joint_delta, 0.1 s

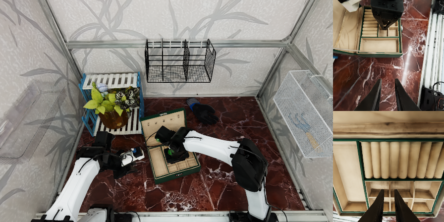R joints 54 116 91 -58 5 36, 259 17 71, 15 4 -99, 28 -96 1, 22. L joints -2 62 45 -60 36 66, 192 199 136, 16 -59 -79, -96 -28 2, 28. Camera -123 56 885, 64 0 -77, -1 -100 -1

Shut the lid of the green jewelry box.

R497488549446502492502 L500500500500500500499
